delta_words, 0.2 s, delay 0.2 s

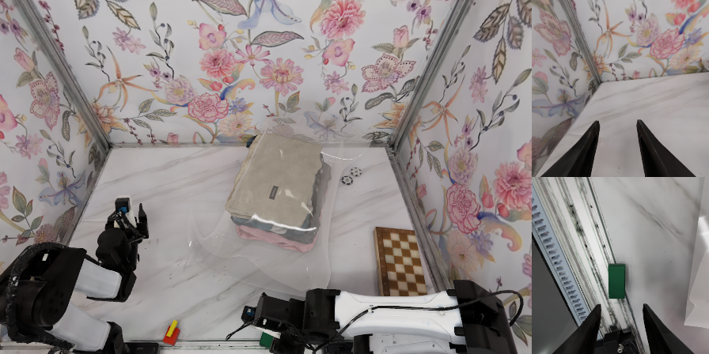R 35 808 172, -23 97 7, 29 0 96, 57. L -394 734 491, -22 10 97, 96 19 20, 51. Camera 876, -1 77 64, 100 1 0

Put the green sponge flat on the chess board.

R left 20 down 24 near 2 cw 1 close 1 L right 0 close 1
